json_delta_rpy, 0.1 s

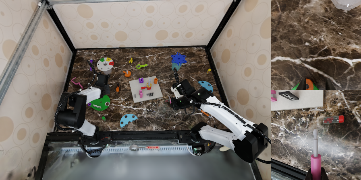R 167 -171 120, 20 28 -94, 19 -95 -25, 12. L 335 292 36, 52 23 -82, 21 -97 -14, 30. Camera -150 43 923, 47 1 -88, -2 -100 -2

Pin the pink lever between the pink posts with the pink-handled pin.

{"right": {"grip": 0.00}, "left": {"position": {"x": -2.2, "y": 13.4, "z": -1.5}, "rotation": {"roll": 0.2, "pitch": -1.8, "yaw": 2.8}, "grip": 0.37}}
